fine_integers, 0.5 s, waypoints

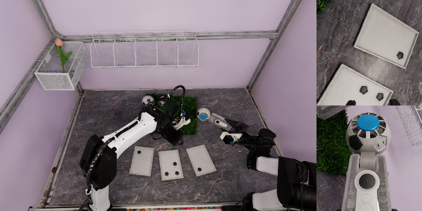R 354 -262 155, 80 59 -9, 32 -29 90, 47. L 275 -29 147, -2 -49 -87, -75 -57 34, 33. Camera -120 67 878, 64 -1 -77, -2 -100 -1
35436,-26177,15472,13395,16253,18608,4664,27511,-2889,14732,24214,-10953,2569,3266

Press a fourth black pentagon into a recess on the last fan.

34806,-26492,15858,10888,16192,15650,141,24518,-2124,9118,26642,-11164,1913,3150
